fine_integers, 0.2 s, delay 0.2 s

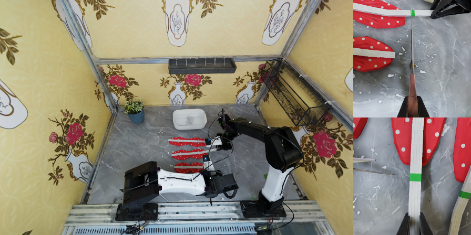R 319 -149 44, -3 24 -97, 99 11 0, 11. L 142 -75 97, 58 -26 -77, 3 -94 34, 9. Camera -124 100 851, 66 0 -75, -2 -100 -2
31863,-14918,4391,-19701,-21885,-2399,1144,14178,-7479,9705,26781,1914,8513,916

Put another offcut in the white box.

31941,-14687,4504,-19558,-21809,-2641,0,14182,-7503,9733,26772,1917,8513,0
